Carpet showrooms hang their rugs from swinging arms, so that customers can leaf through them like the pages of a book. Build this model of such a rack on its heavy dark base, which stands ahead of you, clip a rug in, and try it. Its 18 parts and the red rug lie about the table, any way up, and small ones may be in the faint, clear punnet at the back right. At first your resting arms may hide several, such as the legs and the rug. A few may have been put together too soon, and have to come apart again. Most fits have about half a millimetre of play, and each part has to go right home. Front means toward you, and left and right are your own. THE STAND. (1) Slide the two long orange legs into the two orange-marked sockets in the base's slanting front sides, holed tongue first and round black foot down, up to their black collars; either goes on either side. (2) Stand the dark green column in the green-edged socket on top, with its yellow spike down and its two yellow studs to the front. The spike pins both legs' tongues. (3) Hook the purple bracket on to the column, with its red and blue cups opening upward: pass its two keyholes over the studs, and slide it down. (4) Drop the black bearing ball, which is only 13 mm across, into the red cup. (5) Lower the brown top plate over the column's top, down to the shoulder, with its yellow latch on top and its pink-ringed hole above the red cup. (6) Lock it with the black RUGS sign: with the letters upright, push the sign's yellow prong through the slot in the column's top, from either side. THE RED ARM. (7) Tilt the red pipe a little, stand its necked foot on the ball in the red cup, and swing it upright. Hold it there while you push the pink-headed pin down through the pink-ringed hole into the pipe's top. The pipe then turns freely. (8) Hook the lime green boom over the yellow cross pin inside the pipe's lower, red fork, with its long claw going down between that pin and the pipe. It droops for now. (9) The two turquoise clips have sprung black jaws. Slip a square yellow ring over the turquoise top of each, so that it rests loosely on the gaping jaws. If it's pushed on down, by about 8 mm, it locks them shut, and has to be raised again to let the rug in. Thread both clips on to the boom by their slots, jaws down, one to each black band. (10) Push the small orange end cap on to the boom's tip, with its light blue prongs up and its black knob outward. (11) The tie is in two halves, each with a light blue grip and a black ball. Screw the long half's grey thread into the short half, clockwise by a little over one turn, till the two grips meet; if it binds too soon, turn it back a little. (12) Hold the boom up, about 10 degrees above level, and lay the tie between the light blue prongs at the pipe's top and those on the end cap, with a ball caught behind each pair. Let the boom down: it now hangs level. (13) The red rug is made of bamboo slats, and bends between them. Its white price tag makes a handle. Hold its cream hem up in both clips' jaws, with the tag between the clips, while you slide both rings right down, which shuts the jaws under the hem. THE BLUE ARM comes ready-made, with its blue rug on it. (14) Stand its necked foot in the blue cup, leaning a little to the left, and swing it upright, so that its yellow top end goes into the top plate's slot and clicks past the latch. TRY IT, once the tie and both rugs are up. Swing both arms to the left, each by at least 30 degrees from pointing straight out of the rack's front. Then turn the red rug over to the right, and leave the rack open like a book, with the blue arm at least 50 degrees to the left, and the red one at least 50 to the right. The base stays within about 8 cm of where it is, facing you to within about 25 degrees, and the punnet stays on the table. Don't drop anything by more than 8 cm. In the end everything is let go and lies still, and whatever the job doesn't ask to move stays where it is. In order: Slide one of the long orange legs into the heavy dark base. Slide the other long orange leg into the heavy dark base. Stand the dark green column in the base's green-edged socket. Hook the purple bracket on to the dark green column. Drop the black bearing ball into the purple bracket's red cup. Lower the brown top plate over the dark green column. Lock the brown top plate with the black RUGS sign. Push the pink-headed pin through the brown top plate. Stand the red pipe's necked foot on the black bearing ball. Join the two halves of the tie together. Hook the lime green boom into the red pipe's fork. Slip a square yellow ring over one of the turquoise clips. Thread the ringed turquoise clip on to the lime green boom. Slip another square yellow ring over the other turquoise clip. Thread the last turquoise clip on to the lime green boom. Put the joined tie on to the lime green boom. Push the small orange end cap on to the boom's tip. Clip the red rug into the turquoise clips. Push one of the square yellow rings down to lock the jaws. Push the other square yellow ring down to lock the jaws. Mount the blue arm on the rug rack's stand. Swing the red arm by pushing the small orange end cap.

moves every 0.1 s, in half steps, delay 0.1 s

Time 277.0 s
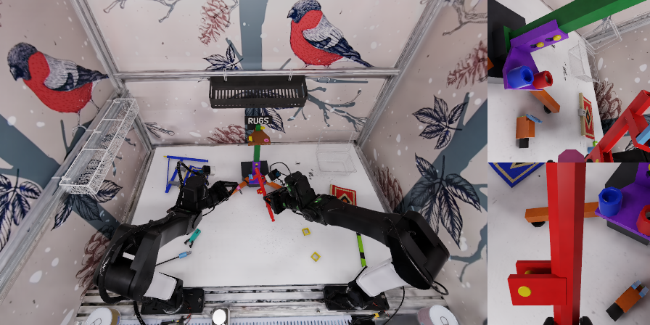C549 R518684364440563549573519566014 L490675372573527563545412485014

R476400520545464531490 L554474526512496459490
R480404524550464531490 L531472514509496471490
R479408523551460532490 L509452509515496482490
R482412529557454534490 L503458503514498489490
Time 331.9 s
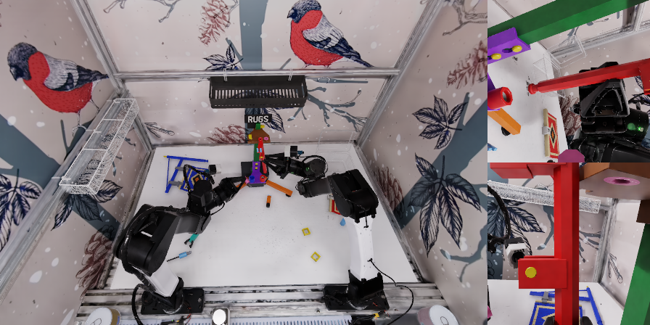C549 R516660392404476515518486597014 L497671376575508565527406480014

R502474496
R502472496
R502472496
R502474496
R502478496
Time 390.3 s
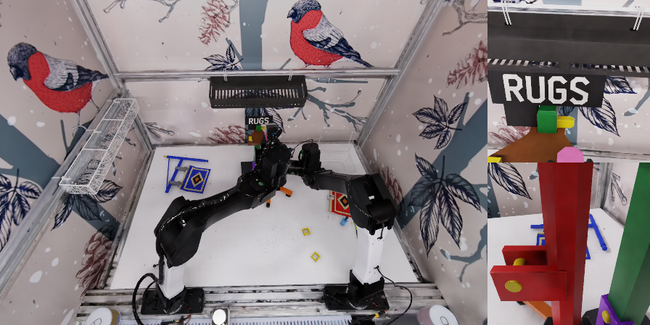C549 R516674394404517521521498598014 L517631393491500600600497509014

L498510504498504505490
L498508504498502505490
L498504504
hold
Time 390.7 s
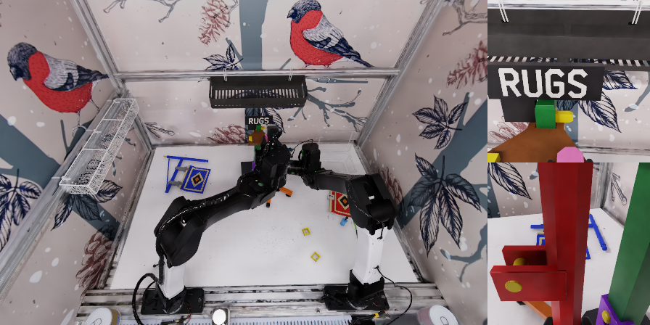C549 R516674394404517521521498598014 L517632393492501600600500508014

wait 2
R501500498500498500518 L499498502499500502518
R501500498500500500518 L499498502500502500518
R501498498502500501515 L500498500500502500516
R499472502514498504500 L500494500
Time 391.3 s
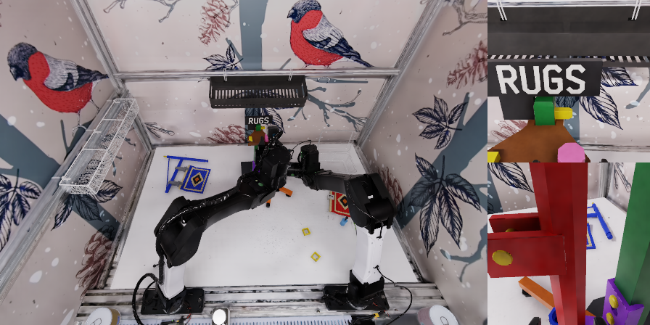C549 R517679393404521520522506597030 L518633393492502600600502508031

R514452504522498505500 L504492477
R529448500524498506500 L504492456
R553444493522498505500 L482484437502500501500
R571442484521496507500 L463466422501500503500
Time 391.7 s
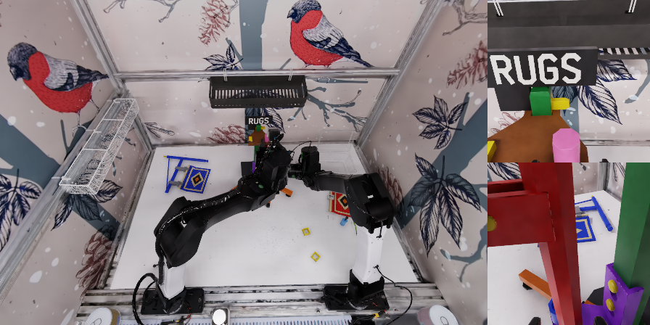C549 R519680394405522521523508597030 L519636391493503600600504506031

R552438482521494507500 L456460441
R525444483522492505500 L434444466505494504500
R503454484518490504500 L420444482503492508500
R492460483516490503500 L406454489500494515500
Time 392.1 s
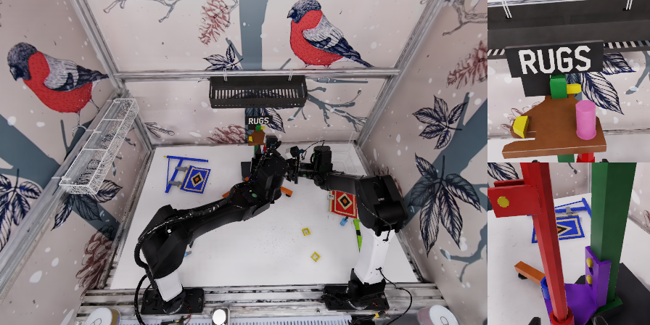C549 R529678394405521524525506597030 L514633383495504600600508505031

R493460486515492505500 L419458494501494513500
R494458489517492506500 L419460490500498515500
R493460490517494506500 L421466484499500517500
R494470493514496504500 L410472481497500521500
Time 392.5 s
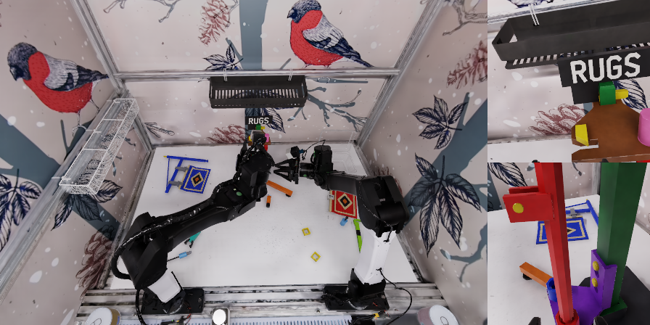C549 R528676393404520522523504597030 L501630382491505599598517508031

R495484498508498501500 L428468485498500514500
R498496499 L429472481497502516500
L429480477496502518500
R501504503 L414490472494502524500
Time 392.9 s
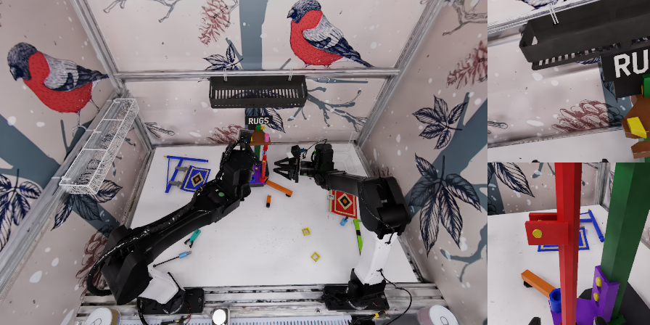C549 R528672392404518521521499598030 L489627380490507599596527508031

R501504503 L431484478497500516500
R501504503 L433486474496502518500
R501504503 L433496470495504522500
R501504503 L418506463493502525500
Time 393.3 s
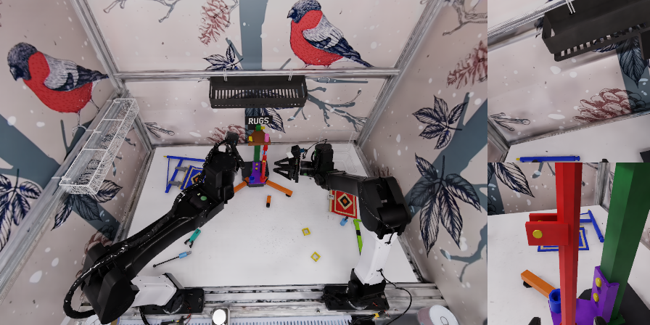C549 R528672392404517521521499598030 L478627377489510599592538506031

R501504503 L435498469496502518500
R501504503 L441500469494502519500
R501504503 L442512467492504523500
R501504503 L428524461488504527500
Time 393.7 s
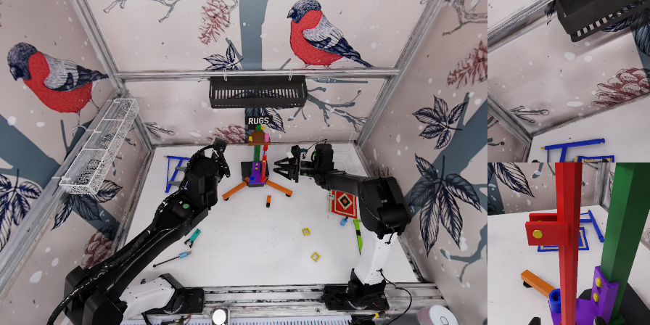C549 R528672392404517521521499598030 L467630372488513598587549504031

R501504503 L445514466491504520500
R501504503 L451514467491504520500
R501504503 L454526466488506523500
L445540462484504526500
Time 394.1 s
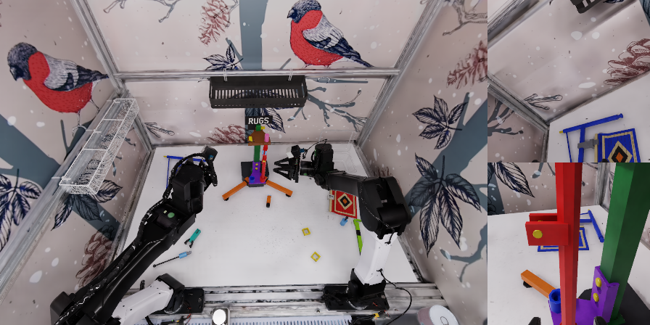C549 R528672392404517521521499598030 L457634367487519597580560499031

L442544459483506528500
L446546458481508527500
L455546462482508525500
L462550463478510525500
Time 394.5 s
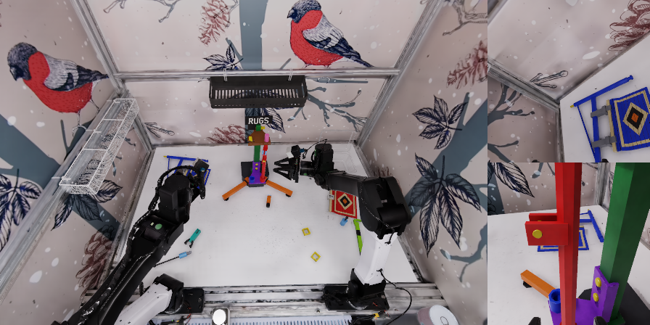C549 R528672392404517521521499598030 L447643361484527595571570492031

L466556463475510526500
L469552466477510522500
L472556465475510522500
L471560463473512521500
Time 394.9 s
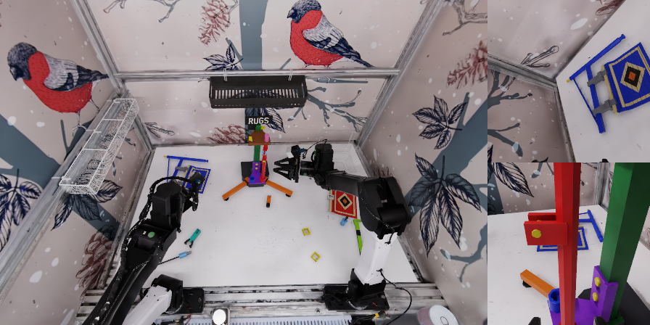C549 R528672392404518521522499598030 L441652356483539591560577479031

L475552467477510516500
L476556465474512514505
L479560464469514515505
L483550468475512513500
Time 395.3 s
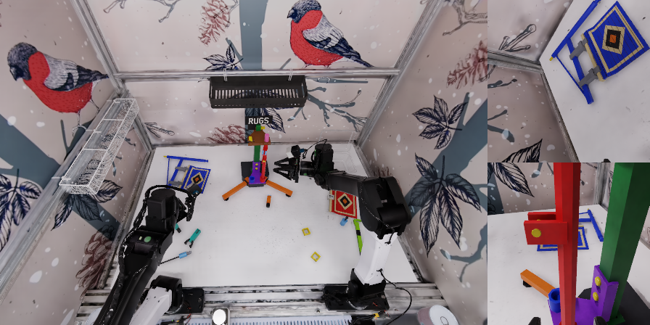C549 R528672392404518521522499598030 L436663351482551584552578464034

L486556463471514511500
L487562461468516508500
L487548466473512506500
L491554461468514503500
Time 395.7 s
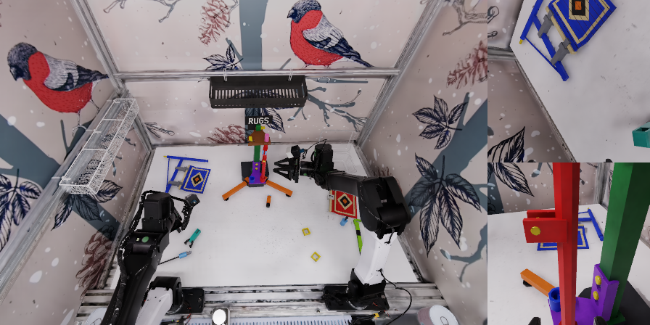C549 R528673392404518521522500598030 L432673345482564575545573448036

L496556456465518500500
L496544465474514499500
L500552461469516497500
L505556454464518493500
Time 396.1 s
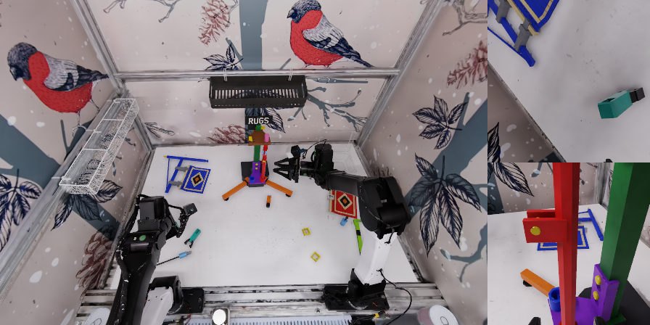C549 R528673392404518521522500598030 L430680339485575564541563435036

L503562444457518487500
L508564438454520481500
L515554437456520476500
L523544440460520473500
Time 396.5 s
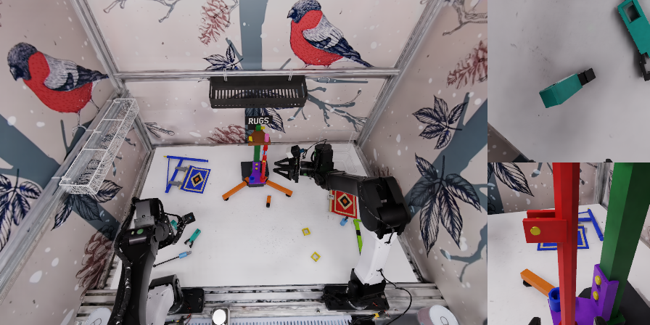C549 R528673392404518521522500598030 L429691332493589545540544420036

L522526455473516477500
L525514463478514475500
L524506467483512475500
L523502469485510476500
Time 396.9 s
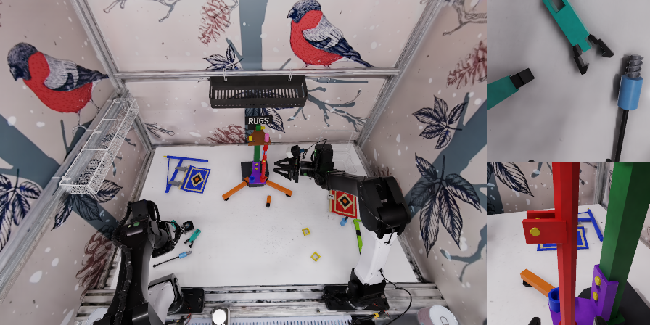C549 R528673392404518521522500598030 L430698324506596527538523411036

L520496480491508481500
L520492485493508481500
L517490486493506481500
L516490485493504481500
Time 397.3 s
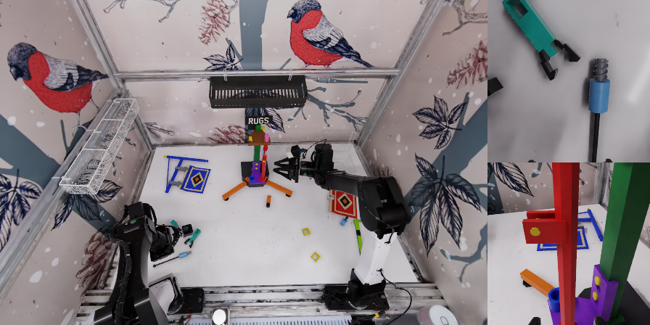C549 R528673392404518521522500598030 L432700320515597519537512408036

L518490484493504481500
L519490482491504481500
L517488486493504481500
L513486491496502485500
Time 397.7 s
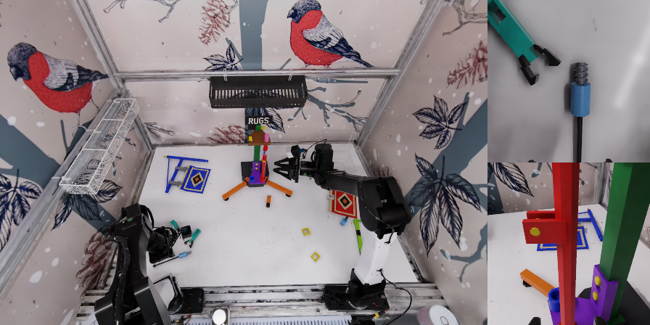C549 R528673392404518521522500598030 L433701318523597513536504407036

L511486494500500491500
L512486499501500494500
L509486500
L509486500
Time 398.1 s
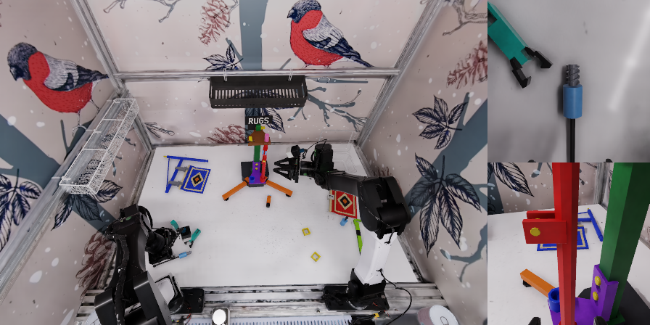C549 R528673392404518521522500598030 L434701317525596512535502406036

L509486500502498495500
L509488500
L505492498
L503494499
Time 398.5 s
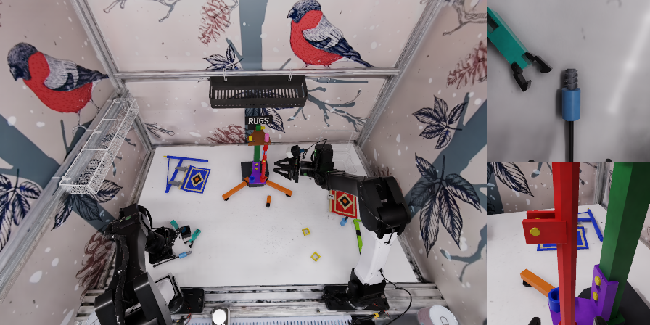C549 R528673392404518521522500598030 L435699317527595512535502406036

hold
hold
hold
hold
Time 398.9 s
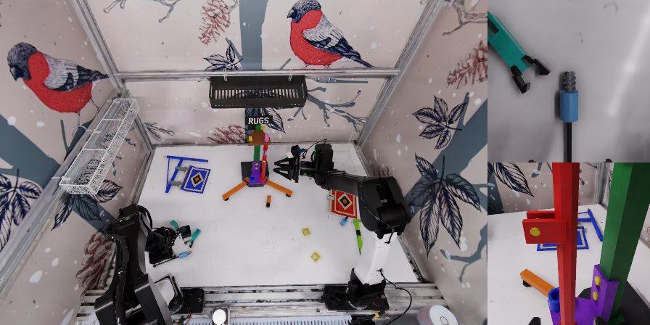C549 R528673392404518521522500598030 L435699317528595512535502406036

L505526504
L510550507499500502500
L515570507
L515574507
L508560512
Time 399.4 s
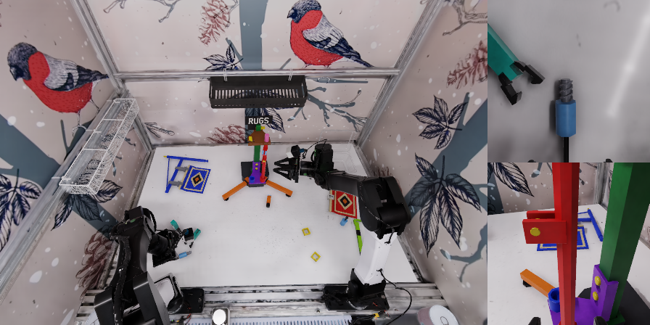C549 R528673392404518521522500598030 L437705316528595511535501406036

L504548515
L504542515
L507540510
L506536507
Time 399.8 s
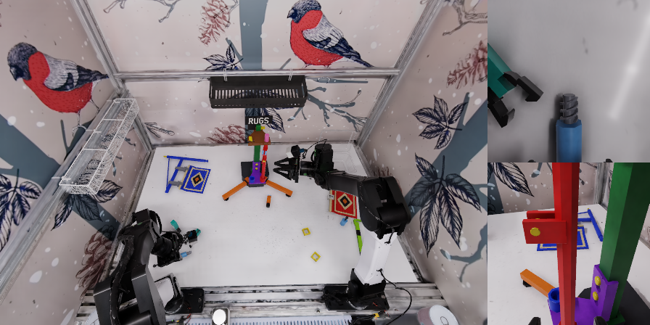C549 R528673392404518521522500598030 L438711318528595512535502406036

L505532504
L505530504
L506528501
L505524498
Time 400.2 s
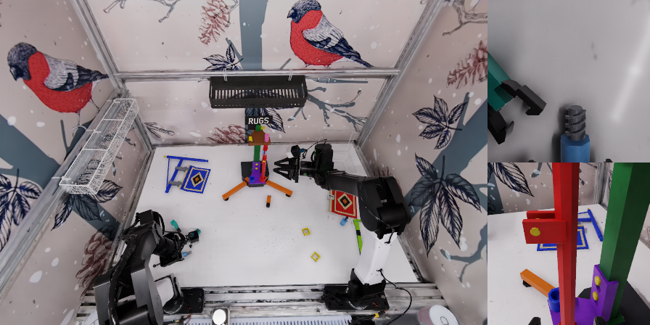C549 R528673392404518521522500598030 L439714319528595513535502406036

L503522497
L504518495
L504516495
L503514493
